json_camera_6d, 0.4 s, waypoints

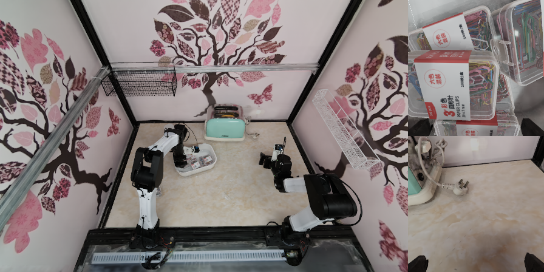R 378 109 942, 7 -45 89, 100 9 -3, 93. L -139 142 970, 0 60 80, 26 77 -58, 85. Camera 886, -1 -64 -76
{"right": {"position": [0.378, 0.109, 0.942], "rotation": [0.067, -0.887, -0.456, 0.995, 0.092, -0.033], "gripper": 0.093}, "left": {"position": [-0.139, 0.142, 0.970], "rotation": [0.966, -0.204, 0.160, 0.259, 0.770, -0.583], "gripper": 0.085}}

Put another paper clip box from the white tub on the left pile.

{"right": {"position": [0.378, 0.109, 0.942], "rotation": [0.067, -0.887, -0.456, 0.995, 0.092, -0.033], "gripper": 0.093}, "left": {"position": [-0.139, 0.147, 0.973], "rotation": [0.966, -0.197, 0.169, 0.260, 0.756, -0.601], "gripper": 0.085}}
